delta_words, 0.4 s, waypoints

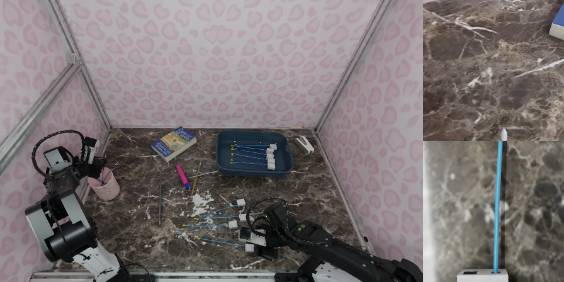R 174 862 256, -52 85 6, 11 0 99, 55. L -425 739 541, 22 55 80, 96 3 -28, 22. Camera 890, 2 75 66, 100 -3 0

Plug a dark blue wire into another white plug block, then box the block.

R right 2 down 6 near 6 tipaway 0 close 1 L right 1 down 16 near 1 tipnear 2 tipright 1 open 1
